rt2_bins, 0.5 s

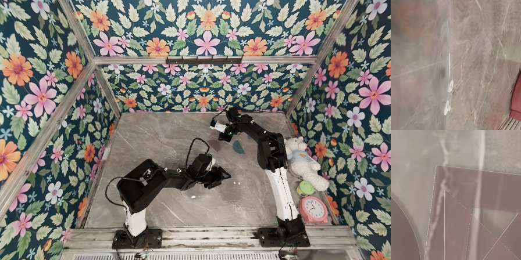R 525 -91 16, 20 41 -89, 90 -43 0, 14. L 236 -76 73, 9 -85 -53, 8 -52 85, 69. Camera -117 62 902, 62 0 -78, -1 -100 -1

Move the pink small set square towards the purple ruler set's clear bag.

0 128 130 142 128 127 128 231 127 136 133 128 128 128 63
